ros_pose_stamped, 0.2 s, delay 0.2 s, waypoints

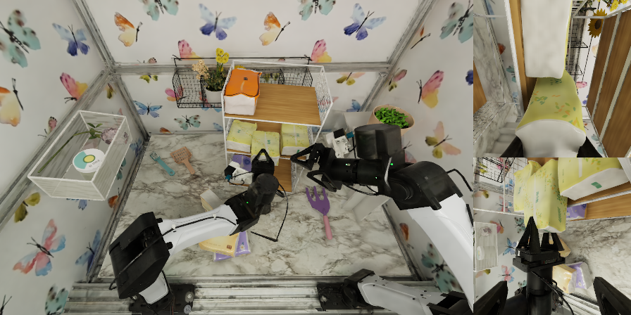R 271 -125 352, 52 63 -58, -6 -65 -76, 89. L 364 -25 283, 99 -12 -4, 4 0 100, 38. Camera -51 62 797, 63 0 -78, -1 -100 0
right_pose: {position: {x: 0.2712, y: -0.1252, z: 0.3521}, orientation: {x: -0.878, y: 0.140, z: -0.232, w: 0.394}}
right_gripper: {position: 0.0894}
left_pose: {position: {x: 0.3644, y: -0.0254, z: 0.2830}, orientation: {x: 0.539, y: 0.481, z: 0.456, w: 0.520}}
left_gripper: {position: 0.0381}

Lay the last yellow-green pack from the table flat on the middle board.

right_pose: {position: {x: 0.2716, y: -0.1249, z: 0.3518}, orientation: {x: -0.877, y: 0.145, z: -0.237, w: 0.393}}
left_pose: {position: {x: 0.3761, y: -0.0310, z: 0.2793}, orientation: {x: 0.547, y: 0.467, z: 0.450, w: 0.530}}
left_gripper: {position: 0.0169}
